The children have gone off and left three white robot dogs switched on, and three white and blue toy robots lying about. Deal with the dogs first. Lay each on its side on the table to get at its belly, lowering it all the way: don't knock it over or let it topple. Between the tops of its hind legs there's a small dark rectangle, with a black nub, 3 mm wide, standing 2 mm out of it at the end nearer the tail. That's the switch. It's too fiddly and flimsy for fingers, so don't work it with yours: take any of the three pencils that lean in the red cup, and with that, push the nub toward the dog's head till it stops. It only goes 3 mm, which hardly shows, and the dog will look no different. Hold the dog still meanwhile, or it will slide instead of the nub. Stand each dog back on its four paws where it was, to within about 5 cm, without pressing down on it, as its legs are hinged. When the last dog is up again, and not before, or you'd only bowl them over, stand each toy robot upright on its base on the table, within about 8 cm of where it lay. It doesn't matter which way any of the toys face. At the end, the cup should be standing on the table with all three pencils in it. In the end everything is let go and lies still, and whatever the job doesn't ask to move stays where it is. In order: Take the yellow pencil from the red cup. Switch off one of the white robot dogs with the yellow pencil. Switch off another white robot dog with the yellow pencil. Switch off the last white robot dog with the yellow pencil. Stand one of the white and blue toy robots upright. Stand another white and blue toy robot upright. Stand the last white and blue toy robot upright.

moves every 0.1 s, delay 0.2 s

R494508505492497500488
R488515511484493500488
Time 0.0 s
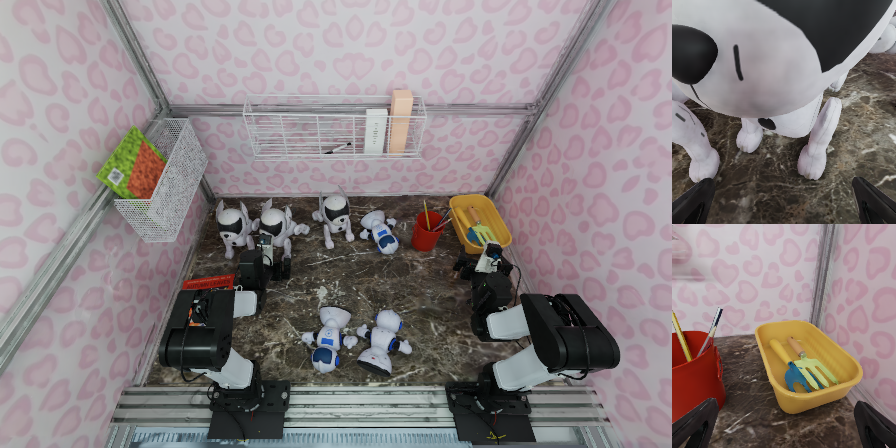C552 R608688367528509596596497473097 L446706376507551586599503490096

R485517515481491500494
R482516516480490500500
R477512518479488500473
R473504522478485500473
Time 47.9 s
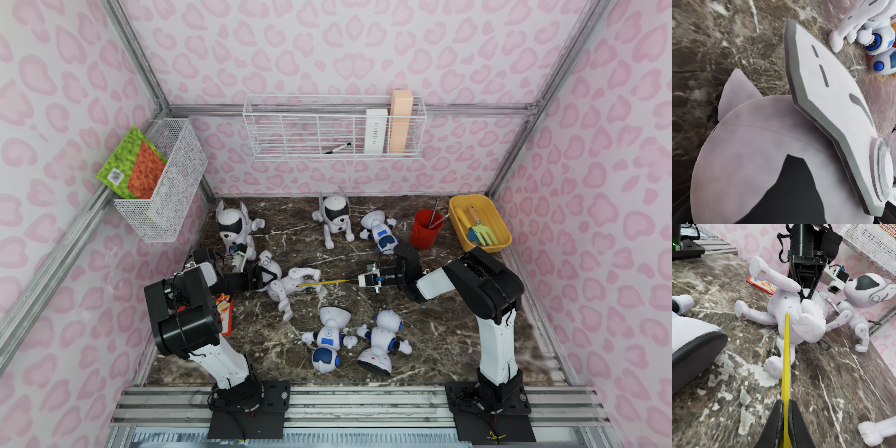C552 R506703350402519500491452587006 L443710357565564541574435485091

R490500500 L501504494495499500490
R487498500 L503504493495499500490
R485496499 L505504493495499500490
R483494498 L507504493495499500490
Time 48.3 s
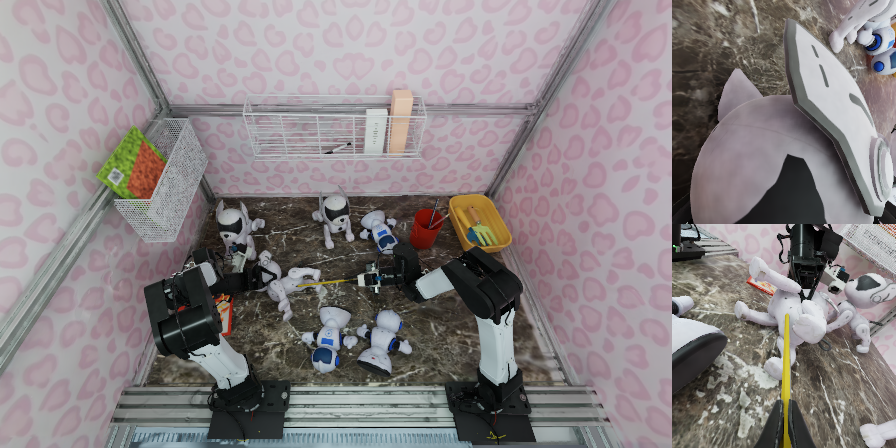C552 R506703351402519499490453588006 L443710357565564541574435485091

R481493498 L508504493495499499490
R480492497 L510504493495499499490
R478490497 L512505493495500499490
R477489496503500501495 L513505492495501498490
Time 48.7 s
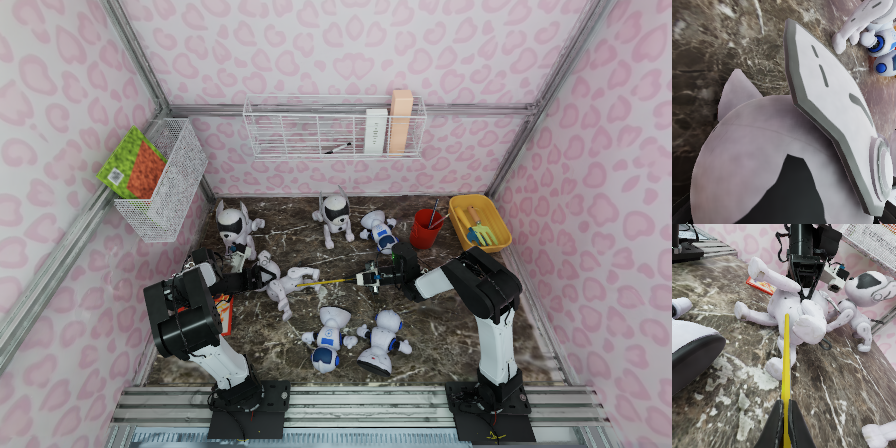C552 R505703351402519499491455589006 L442710357563565542575435487091

R475488495504500501495 L515505492495501498490
R476488495504500501495 L515505492495501498490
R477489495504500501495 L515505492495502498490
R478489495505500501495 L515504492495502499490
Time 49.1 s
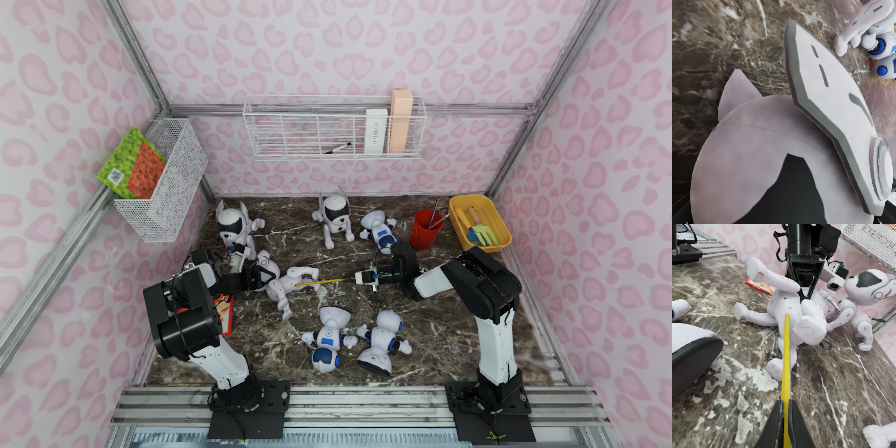C552 R505703351402520499491456589006 L441710357563565543575435487091

R478489495505500501495 L516504491495502498490
R478489495505500501495 L516505491495502498490
R478489494505500501495 L516505491495502498490
R478489494505500501495 L516504491495502498490
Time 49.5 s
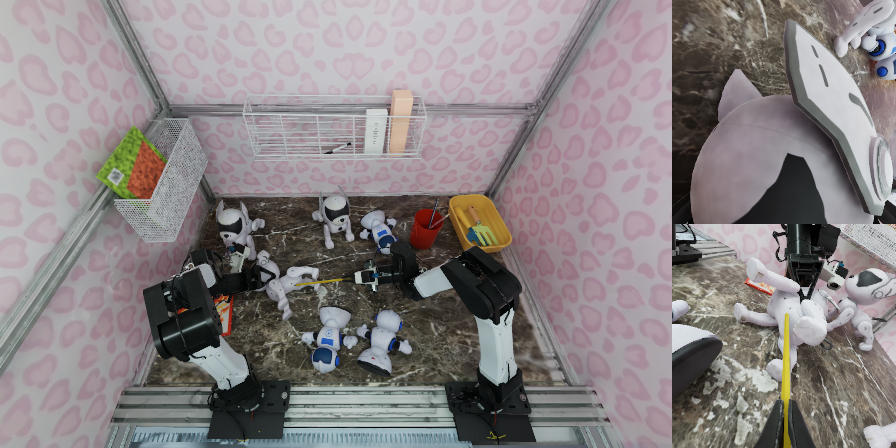C552 R504703351402520499490456589006 L441710357563565543575435488091

R478489494505500501495 L516505491495502498490
R478489494505500501495 L516505491495503498490
R478489494505500501495 L516505491495503499490
R475488494505500501495 L517504491495503498490
R472487493505500501495 L518504491495503498490
R473487493505500502495 L518504491495503498490
R473488493506500502495 L518505491495503498490
R474488493506500502495 L519505491495503499490
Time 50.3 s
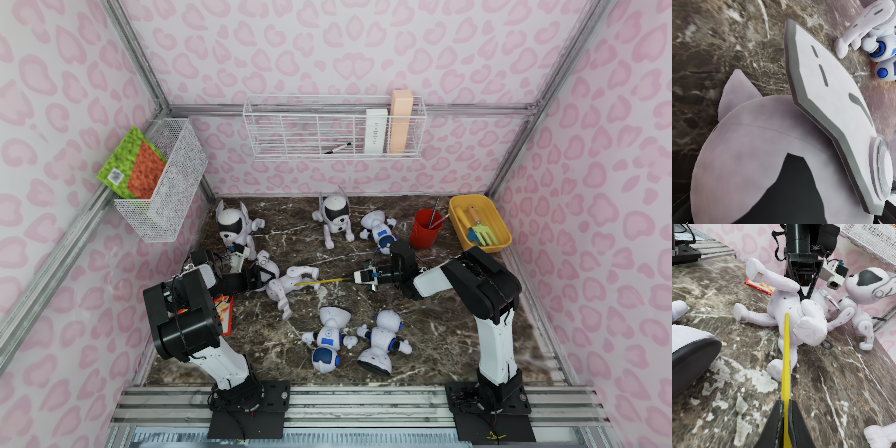C552 R504703352402520499491457590006 L441710357562565544575435488091

R474488493506500502495 L519504491495503499490
R481490494506500502495 L516505491495503498490
R488493494506500502495 L513505492495504498490
R495495494506499502495 L510505492495504498490
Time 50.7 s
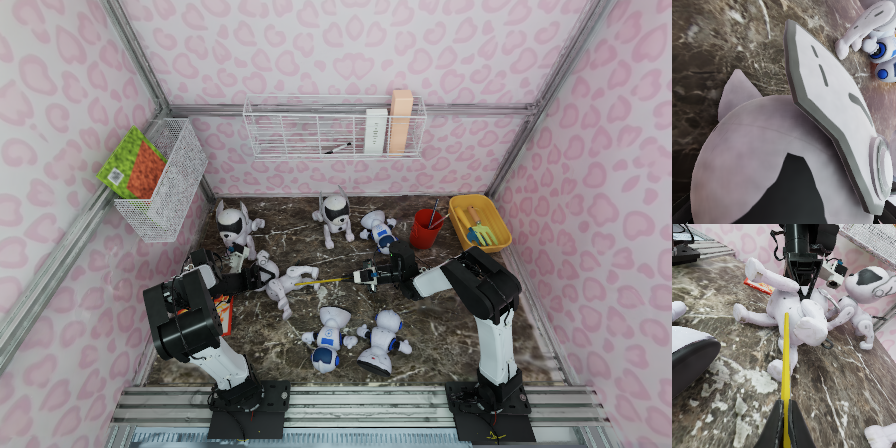C552 R504703352402520500491457590006 L441710357562565544575435489091

R501497494506499502495 L507505493495504498490
R506499494506499502495 L508505492495504499490
R510501494506499502495 L508505492495503499490
R513501496505499501495 L508505492495502499490
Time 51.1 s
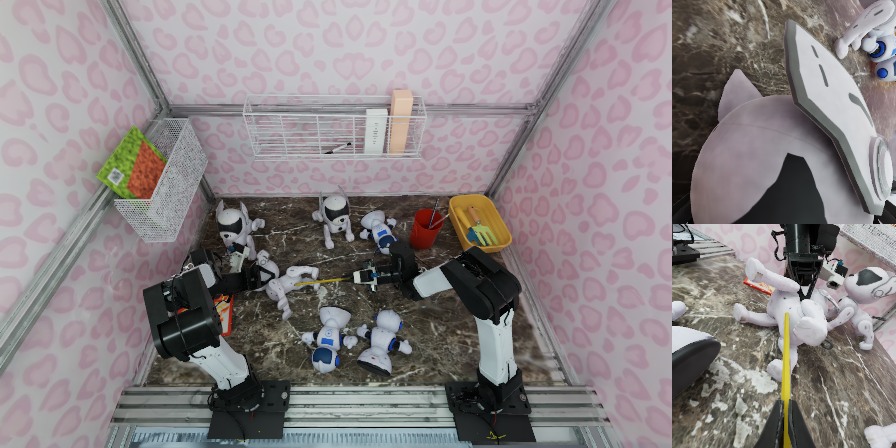C552 R504703351402520500491455589006 L441710357563565543575435487091

R514500495504499501495 L507505493495501499490
R514498495504499501495 L506505494495501499490
R514497493503499502495 L505505494495501499490
R513493492504498502495 L505505494495501499490
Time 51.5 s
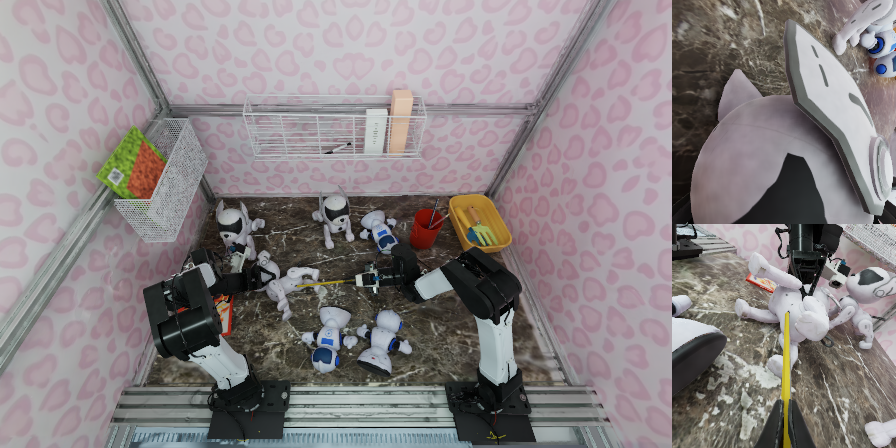C552 R506705350402521501491455589006 L442710357564565542575435486091

R513490491505498503495 L505505494495501499490
R511488492505497503495 L505505494495500499490
R508486494505497503495 L505505494495500499490
R505484495506497504495 L505505495495500499490
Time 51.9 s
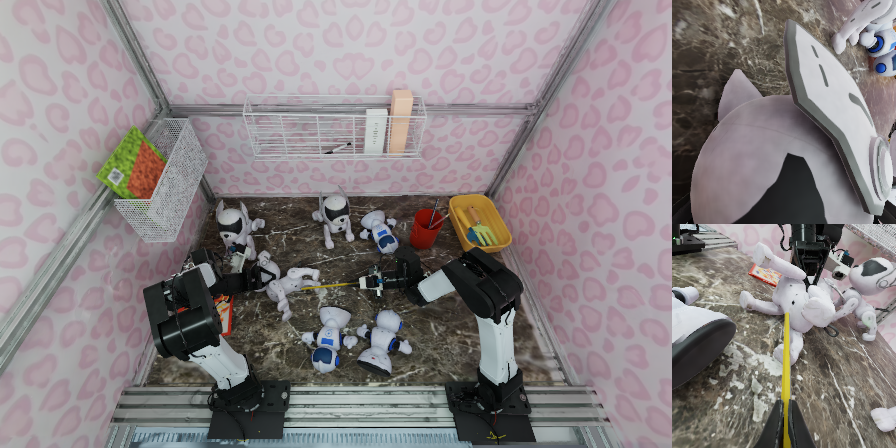C552 R509707349402522502492456590006 L442710357564565542575435486091

R505485495505497504495 L505505494495500499490
R505486495505497503495 L505505494495500499490
R505487495504497503495 L505505494495500499490
R503488496504498503495 L505505494495500499490
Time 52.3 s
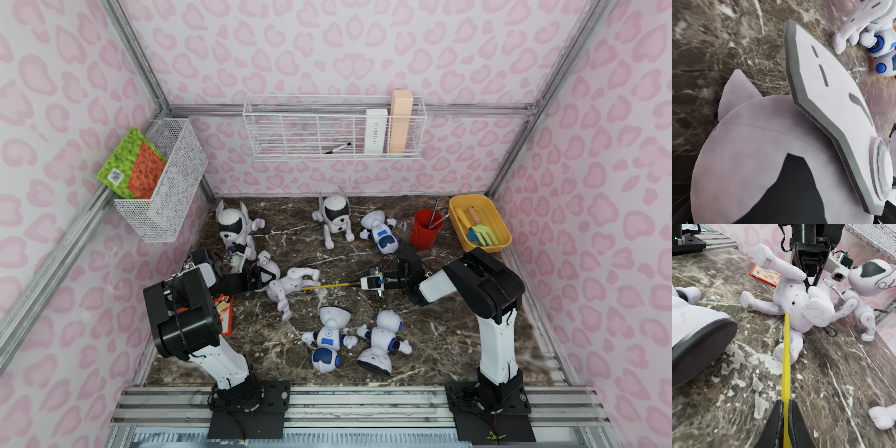C552 R510705349402521501491455589006 L442710357564565542575435486091

R502493497503498502495 L505505494495500499490
R501498498 L505505495495500499490
L505505495495500499490
L505505494495500499490
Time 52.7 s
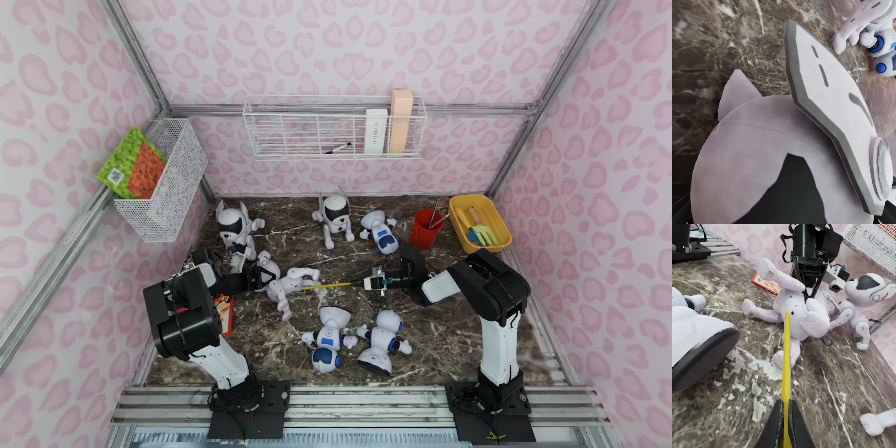C552 R510703348402519500491452587006 L442710357564565542575435486091

L505505494495500499490
L505505495495500499490
R511500494499499499495 L505505495495500499490
R522500488498498499495 L505505494495500499490
R534496486497497499495 L505505495495500499490
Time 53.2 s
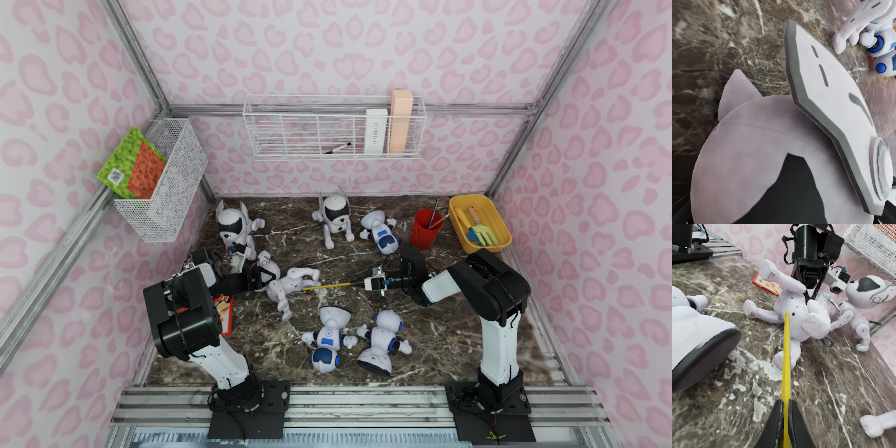C552 R512703347402519500490451587006 L442710357564565542575435486091

R539493488496496499495 L505504495495500499490
R529495490496496498495 L505505495495500499490
R529494490494496498495 L505493494495500498490
R532495488492496498495 L505481493495500498490
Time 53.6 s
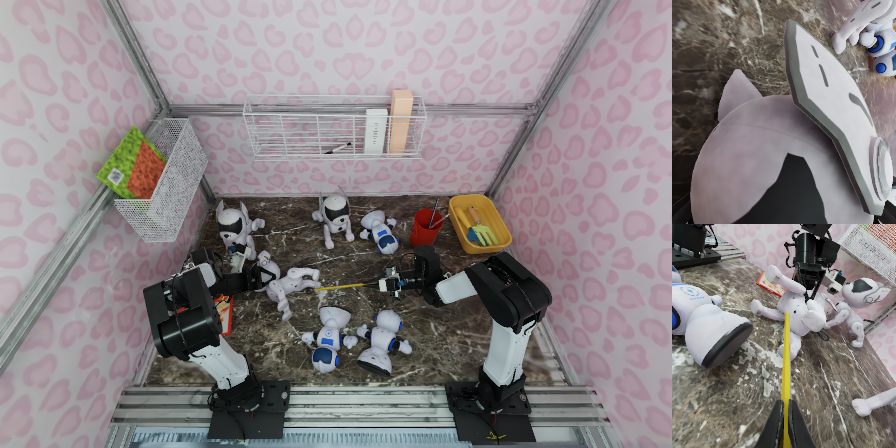C552 R524698346402518500491450586006 L442710357564565542575435486091

R529497487492496498495 L504477493496500497490
R535488498495499499495 L503463495496499498490
R537480506499501500495 L502447500499498497490
R526482506 L499435510504497501490
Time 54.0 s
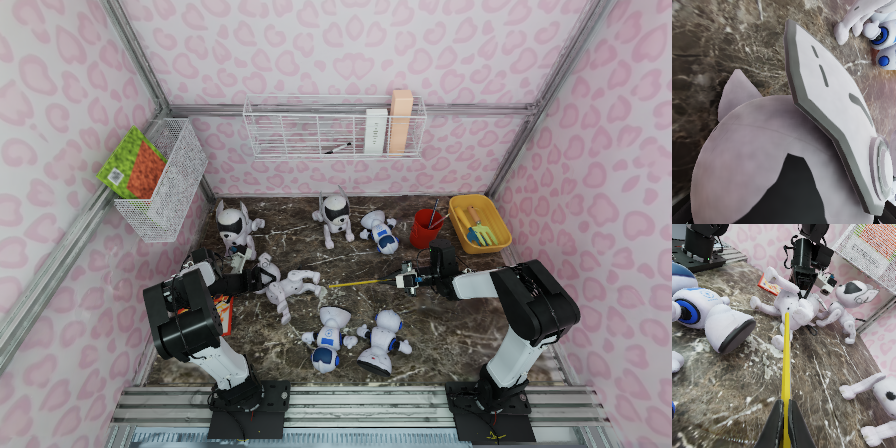C552 R533695346402519500491451587006 L442709353563569536576436490091

R513490501 L498426519511496503490
R501501492495496500495 L500436520512496502490
R497505492494496500495 L502442522514495506490
R497503495495497501495 L503446525515494511490
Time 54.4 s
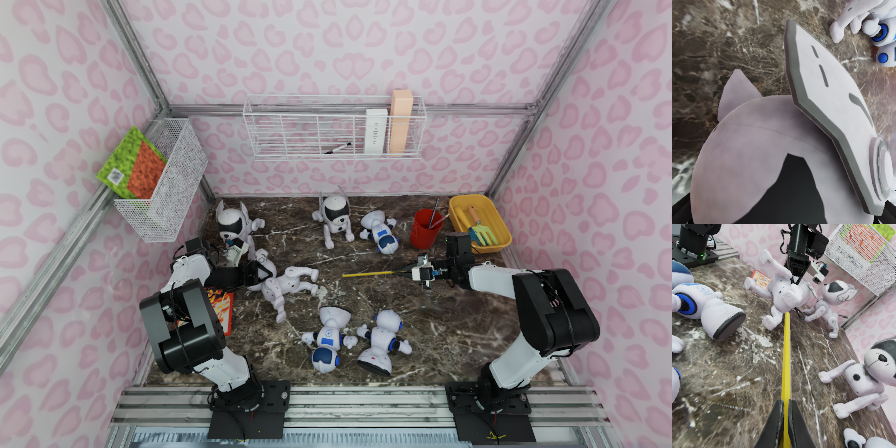C552 R541690349402519504493448585006 L440697354557574536581442490091

R497501497495497501495 L503442529519494516490
R497501498496498501495 L501434534523493519490
R497502499496499500495 L499433535525492520490
R498504498 L498433536527491521490
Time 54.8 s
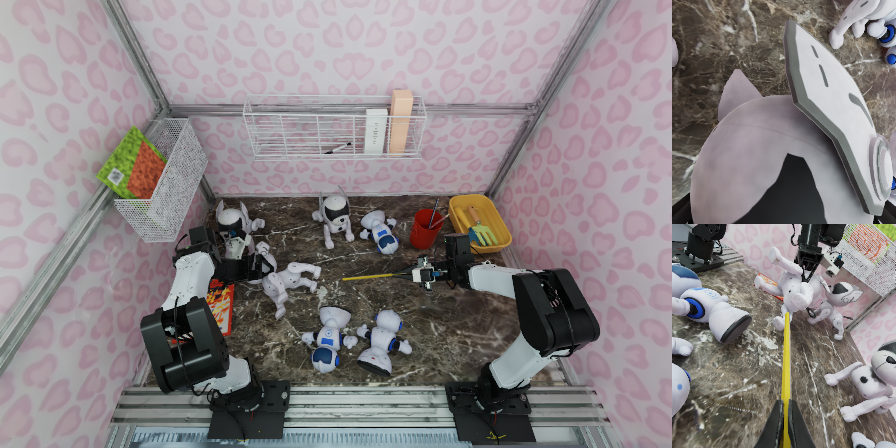C552 R540689348402518501492449586006 L442690355544581538590457489091

R499503499 L497434536528490521490
R500502500 L496433537529489521490
L495431539531488520490
L494436537529489513490
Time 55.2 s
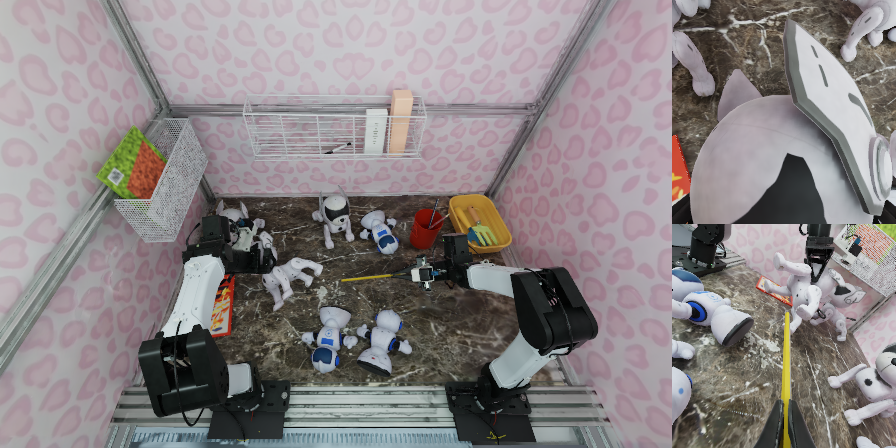C552 R540690348402518500491451587006 L444684358522586547598483487091

L493434538531489513490
L495432539532489514490
L496434537531491510490
L499430539533491511490
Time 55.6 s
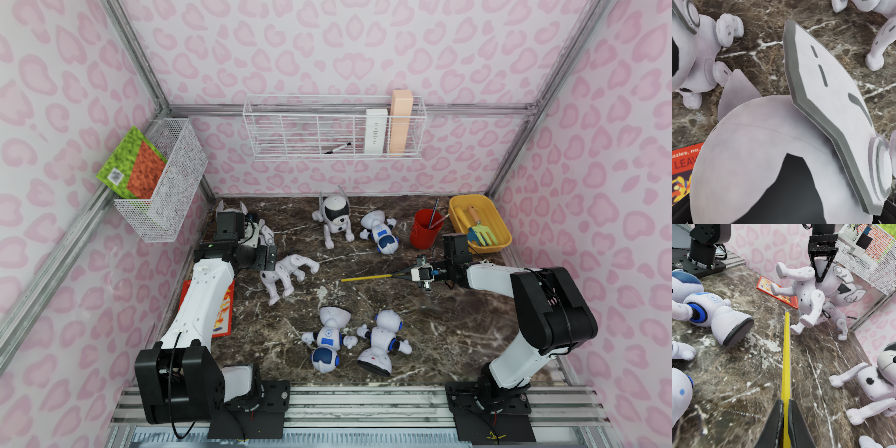C552 R540690348402518500492452588006 L442681361501584554599505490091

L498434535531492506490
L497431538533490509490
L500435534531493504490
L500433537533492507490
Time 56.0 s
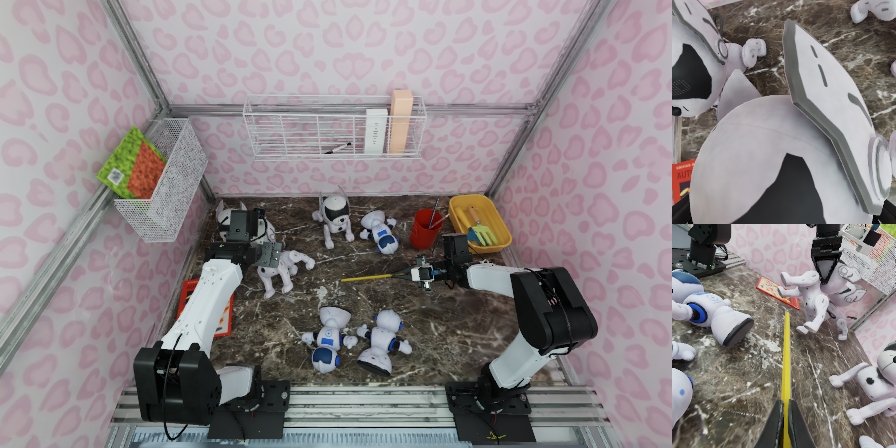C552 R540690348402518500492452587006 L442677364487579560597522493091

L501433540534491510490
L501437537532492507490
L502439539532491509490
L502441540533490510490
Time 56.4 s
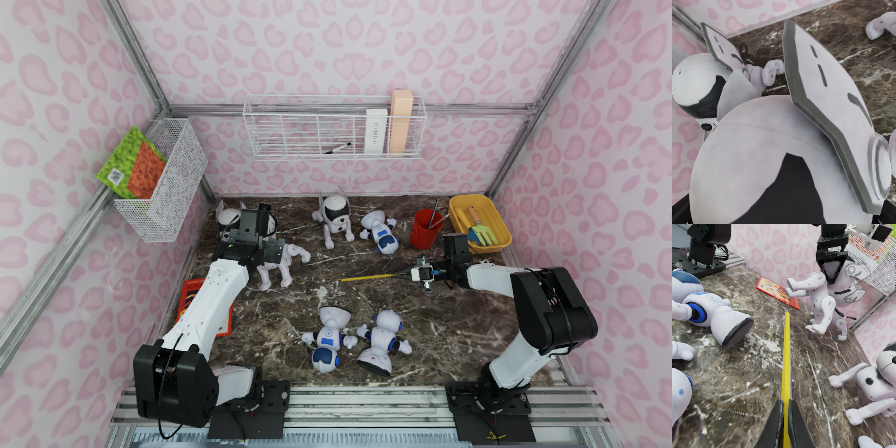C552 R540690348402518500492452587006 L444673369475569568593536497091

L503440543535488514490
L507441545536488514490
L507442545537487514490
L506443544537486512490
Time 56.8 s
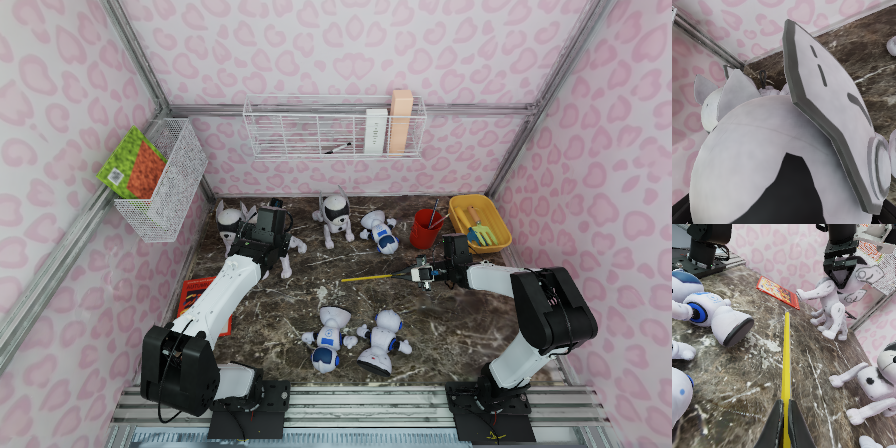C552 R540690347402518500492452587006 L446671376462557573585553503091

L506444543538485510490
L506448542538486507490
L506452541537487504490
L505459533534489500490
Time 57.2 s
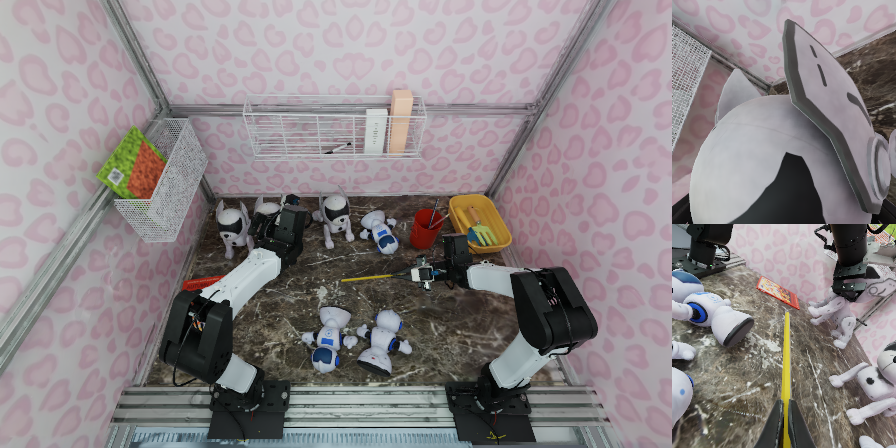C552 R540690347402518500492452587006 L449672386447539576571569514091

L504465526531492496490
L503467517529494493490
L503470512527496491490
L502474509524497490490
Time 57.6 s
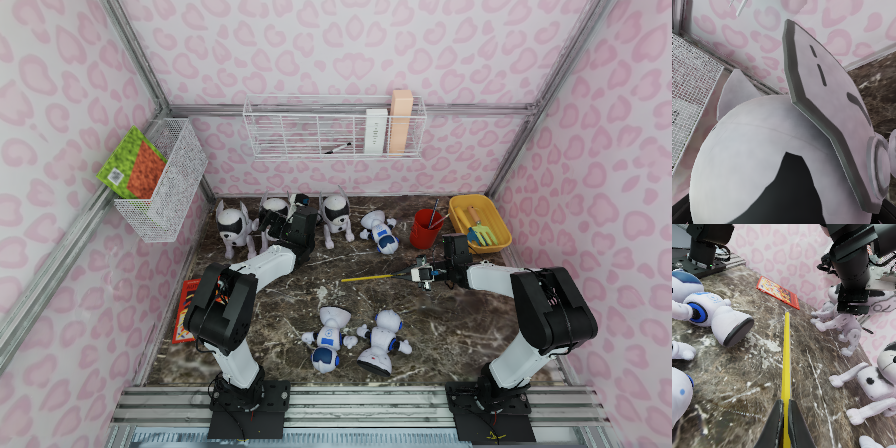C552 R540690347402518500492452587006 L450677393441527576563575522091

L503477509522497490490
L503483509522497490490
L503485510523497489490
L504487509521498490490
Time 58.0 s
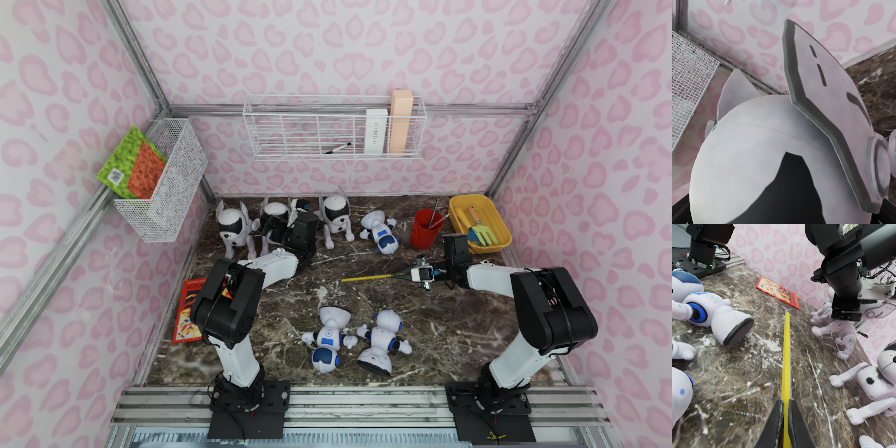C552 R540690347402518501492452587006 L450682393439525575562575524091

L504491509518499491490
L505494509515500491490
L505496508513501492490
L506497508512502493490
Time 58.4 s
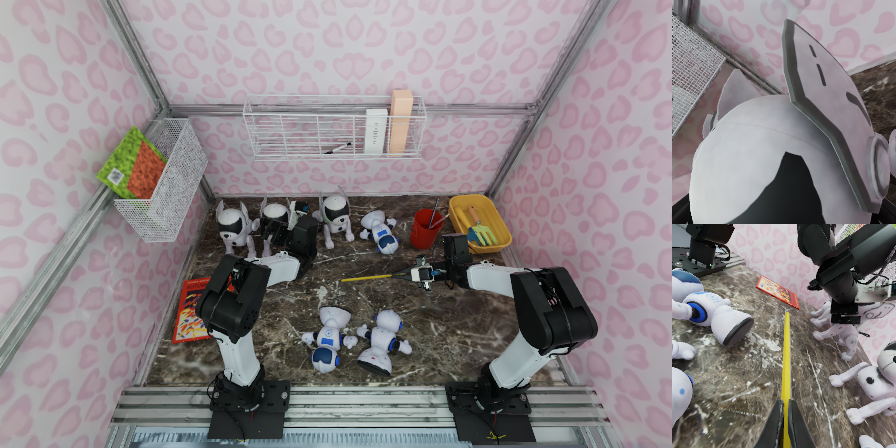C552 R540690348402518501492452587006 L449684393438520576563570533091

L506498507510502493490
L506500508508503494490
L506501507507503495490
L506501507506503495490
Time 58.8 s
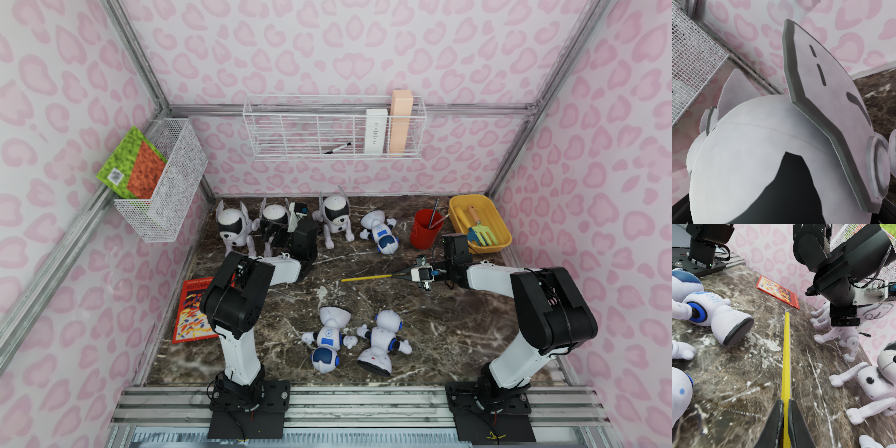C552 R540690348402518501492452587006 L449685393437518576564567537091

L506502507505504495490
L507503507504504496490
L507503507504504496490
L507502507503504496490
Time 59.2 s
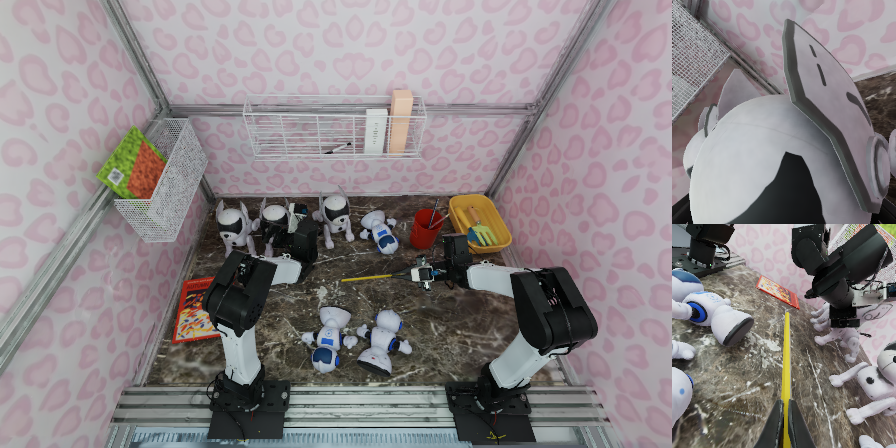C552 R540690348402518501492452587006 L449686393437517576564566539091

L507501506503504496514
L506501506502505496507
L507501506502505496506
L507496507505504495500
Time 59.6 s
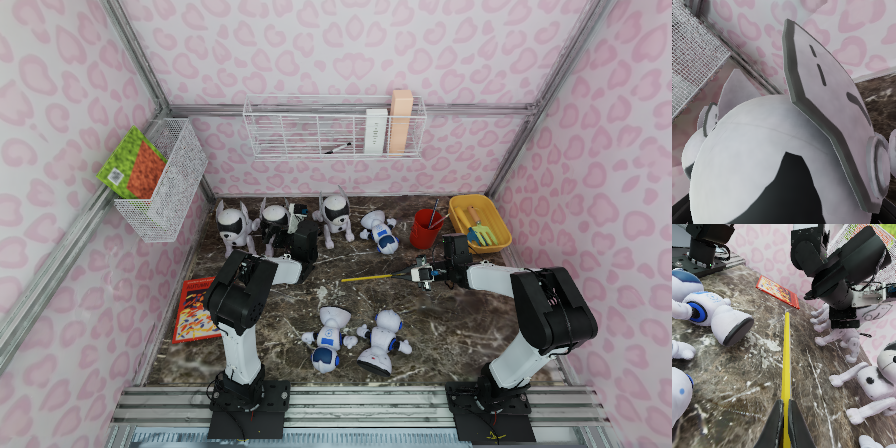C552 R540690348402518501492452587006 L449687393437517575563567538096

L506495506505503495500
L505495506505503495500
L505495506505503496500
L504495505504502497500
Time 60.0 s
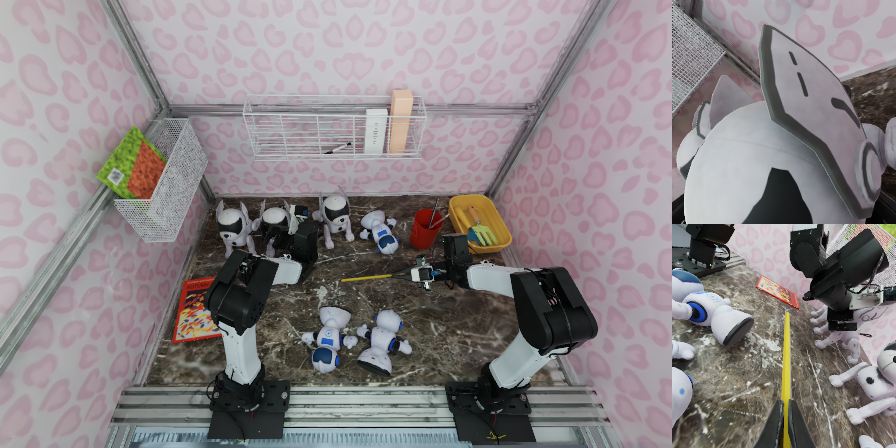C552 R540690348402518501492452587006 L449687394438517577565566538097

L503496504503501498500
L501496502
L500497502
L500497501
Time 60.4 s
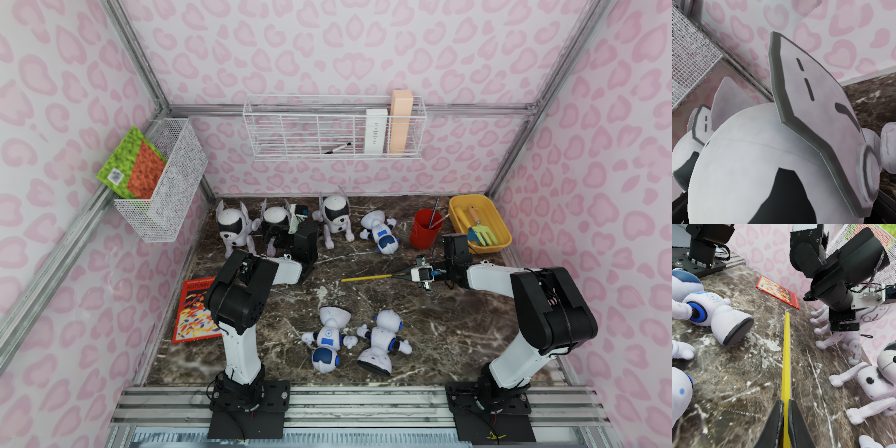C552 R540690348402518501492452587006 L450687395440517578567564538097

L500497501
L500497501
L500497501
L499497500
L499498500
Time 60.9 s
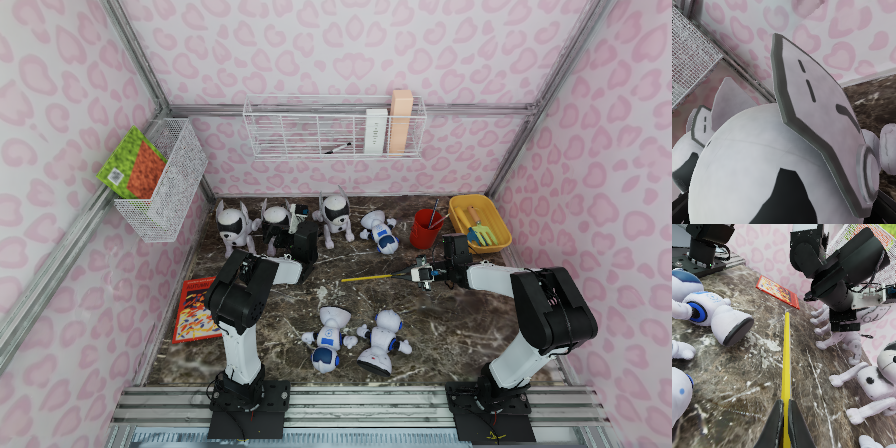C552 R540690348402518501492452587006 L451687395440517578567563538097

L499498499
L499498499
L499498499
L499498500
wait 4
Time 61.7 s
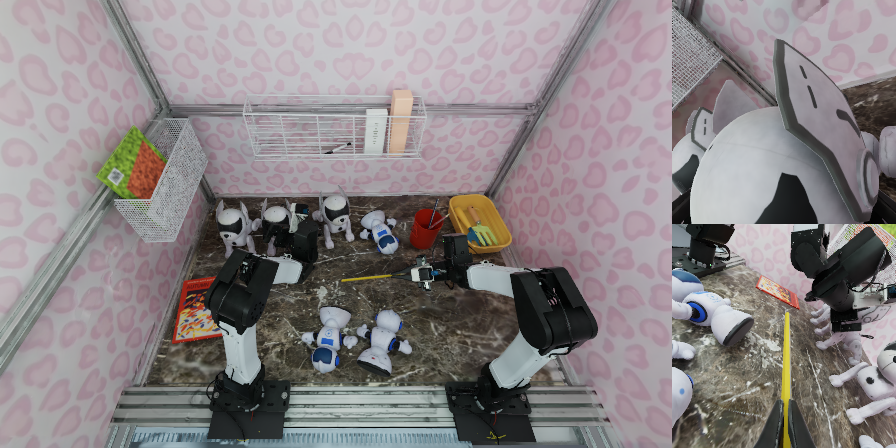C552 R540690348402518501492452587006 L451686395440517578568563538097

hold
L502500493
L505499487500498500500
L508499482
L509499477
L514496472
L518494469499500500500
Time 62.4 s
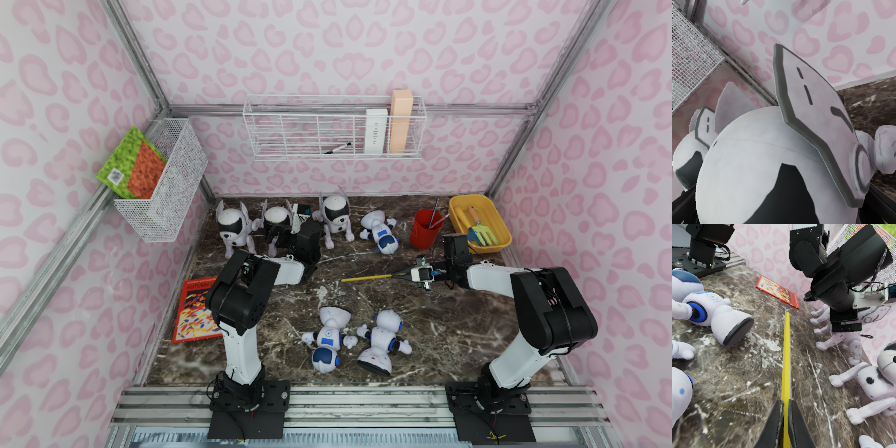C552 R540690348402518501492452587006 L454686392440516579568563538097

L518493462499498500500
L515495456499495501500
L505498462499493501500
L496498459500495501500
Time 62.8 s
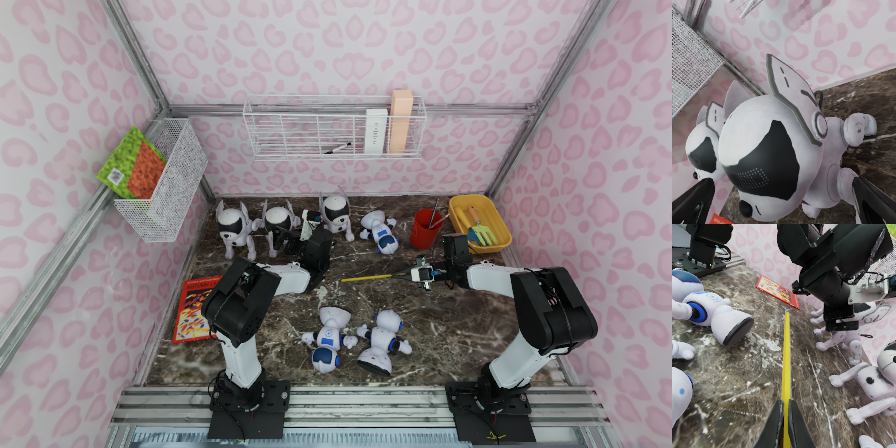C552 R540690348402518501492452587006 L463684384443517580569563535097

L489496454501497500500
L487494460
L478489475505501497500
L466491487507504495500
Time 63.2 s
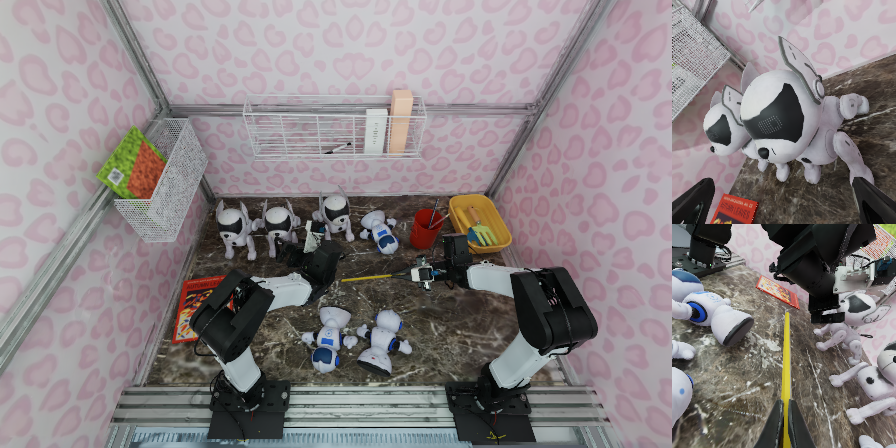C552 R540690348402518501492452587006 L463682372444517581570562536097

L455496496507507497500
L456492507510510498500
L467489514511513499500
L470489516510515502500
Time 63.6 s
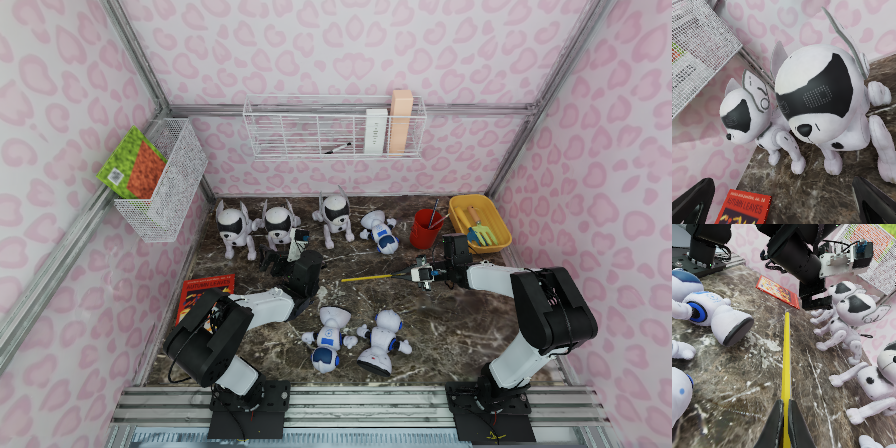C552 R540690348402518501492452587006 L448683370446516582572559536097

L471488516510516504500
L471491515509516505500
L474497513506512504500
L480500511503510502500
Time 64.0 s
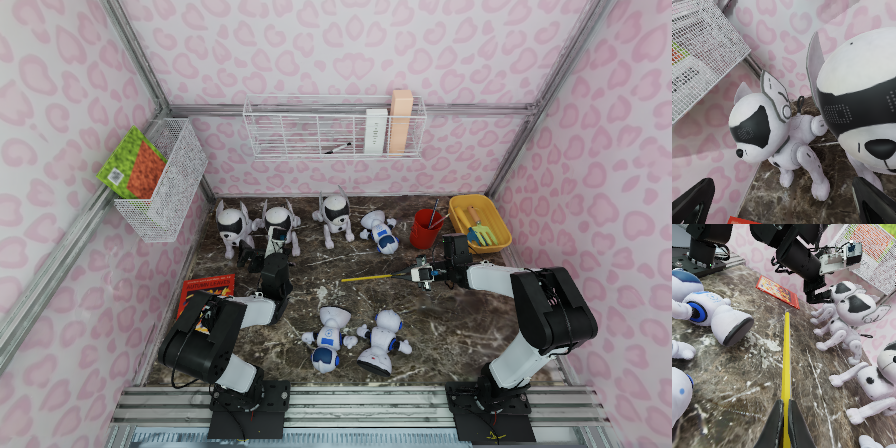C552 R540690348402518501492452587006 L435682374451510587573559535097

L485500508502507501500
L487502505501505501500
L489503504501503500500
L490503504
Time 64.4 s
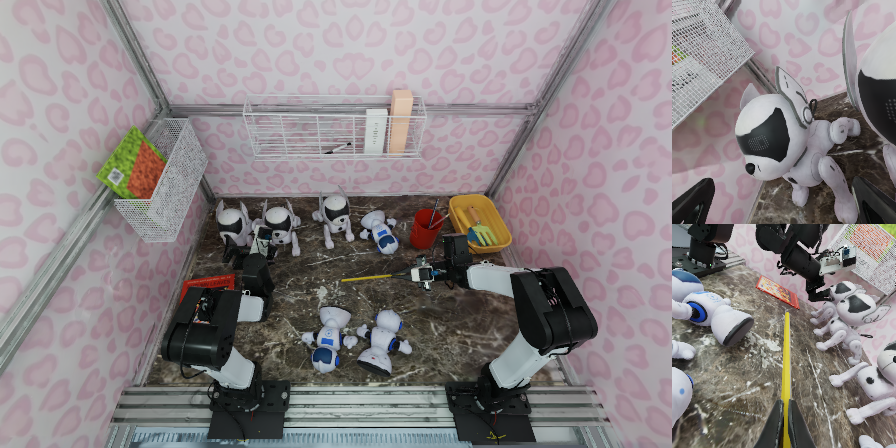C552 R540690348402518501492452587006 L427683377455508589574560531097

L491500503
L492499503
L495497502
L495497503502501500500
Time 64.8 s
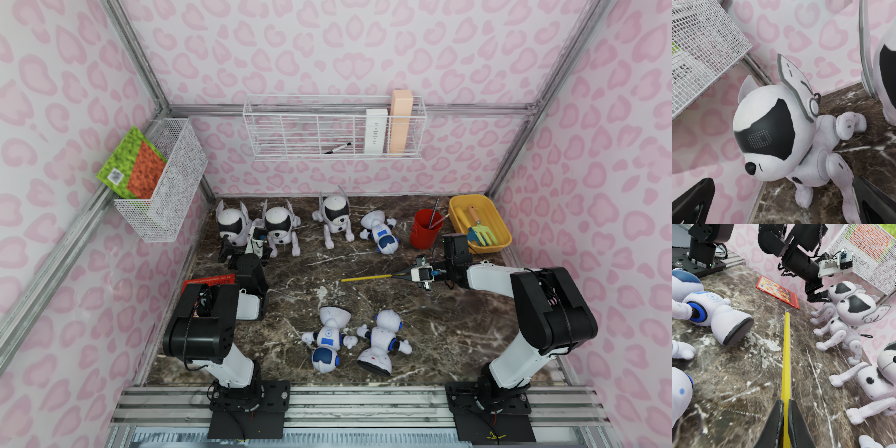C552 R540690348402518501492452587006 L424685378456509589574560530097

L494497503
L492497503
L494498502
L497497502
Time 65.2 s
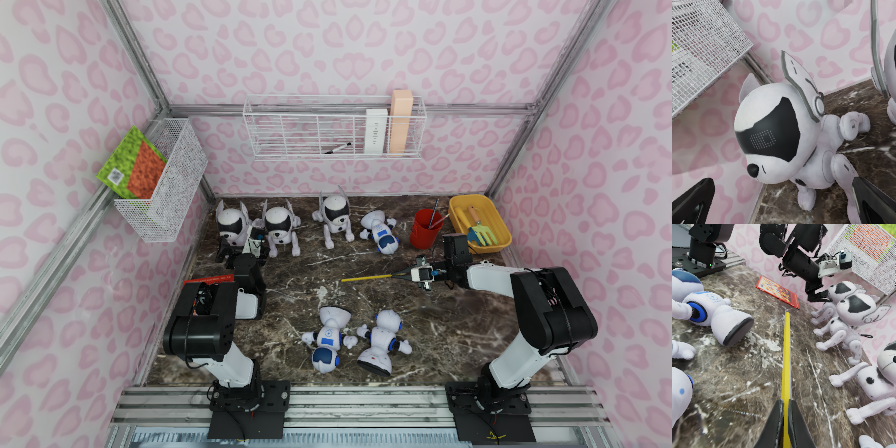C552 R540690348402518501492452587006 L422685379456510589574560530097

L499496502
L499495501
L499496501
L498496501
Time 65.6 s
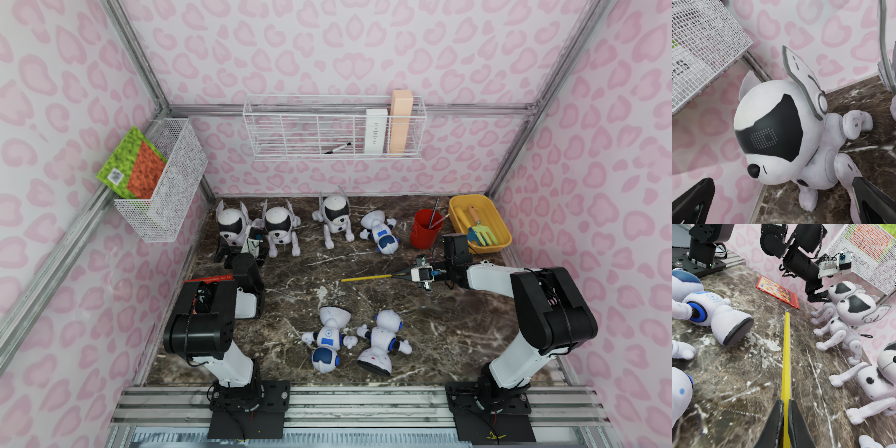C552 R540690348402518501492452587006 L422685379456510589574560530097

L499496500
L499497500
hold
hold
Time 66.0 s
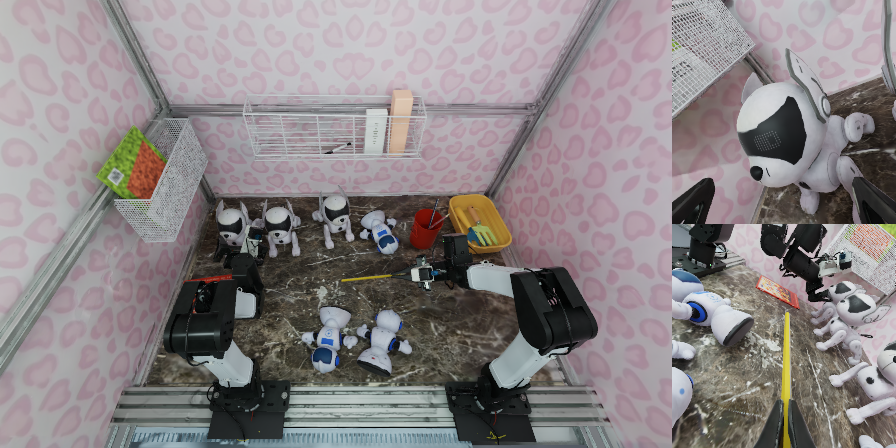C552 R540690348402518501492452587006 L422685379457508590575559531097

hold
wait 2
L494501509499497500500
L488503517499495500500
L486505523499496500500
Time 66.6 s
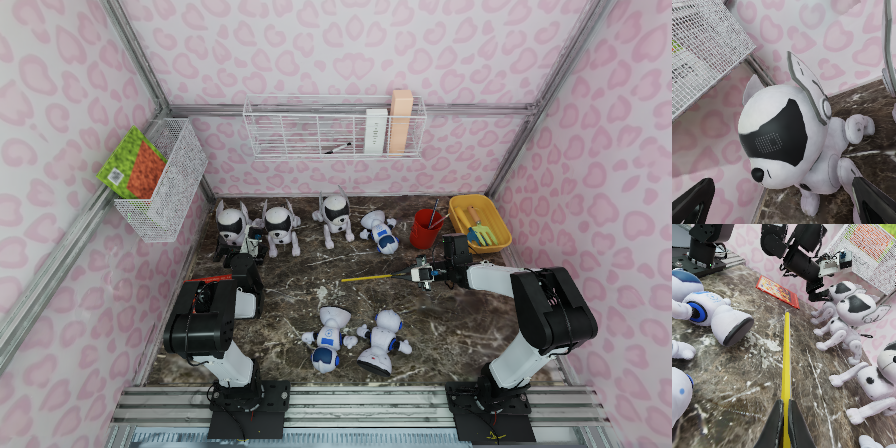C552 R540690348402518501492452587006 L421684379457507590575559531097

L486509521497497500500
L488509517497498500500
L489507516
L494508511
